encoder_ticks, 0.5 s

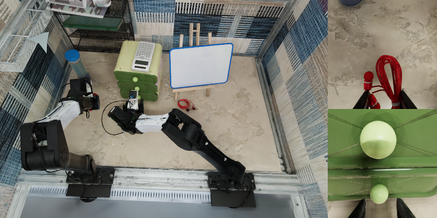R joints 64 145 103 -4 66 44, 372 135 44, 94 -13 -32, -13 -99 1, 41. L joints 7 80 42 -18 0 0, 336 349 72, 53 7 -84, 13 -99 0, 35. Camera -144 -7 907, 48 1 -88, 3 -100 1
2781,3701,3217,1998,2794,2546,41,2133,2955,2521,1847,2048,2050,35

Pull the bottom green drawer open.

2768,3708,3229,2019,2766,2523,30,2133,2955,2521,1846,2048,2050,30
